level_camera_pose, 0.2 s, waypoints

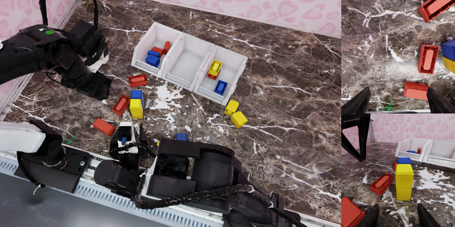R -114 659 270, -3 15 99, 100 1 3, 54. L -228 611 371, 4 99 16, 93 3 -37, 79. Camera 714, 0 90 43, 100 -1 0
R472665317497515599600501503054 L443653343504599516593503463079

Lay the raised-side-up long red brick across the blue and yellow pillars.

R474665315501514599600500500055 L444657332502600506590501457079
